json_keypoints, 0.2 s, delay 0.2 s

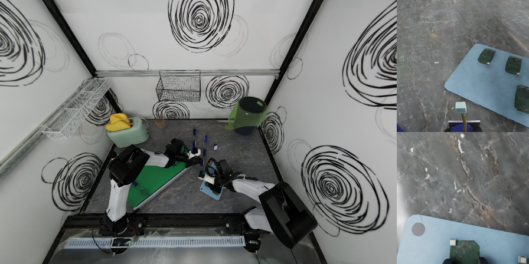R 200 -133 17, 16 51 -84, 95 -30 0, 22. L 330 -87 59, -2 -94 -35, -100 2 1, 18. Camera -55 -71 801, 64 0 -77, 0 -100 0
{"right": {"points": [180.8, -194.2, 118.2, 179.9, -126.4, 17.0, 220.2, -139.1, 16.9]}, "left": {"points": [331.9, 25.4, 101.2, 310.5, -86.7, 59.3, 348.9, -87.3, 58.9]}}

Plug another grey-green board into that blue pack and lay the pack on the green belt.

{"right": {"points": [183.8, -194.4, 139.1, 187.9, -128.8, 38.3, 206.7, -135.4, 36.7]}, "left": {"points": [332.2, 30.7, 117.9, 320.0, -81.3, 75.2, 340.0, -81.6, 75.0]}}
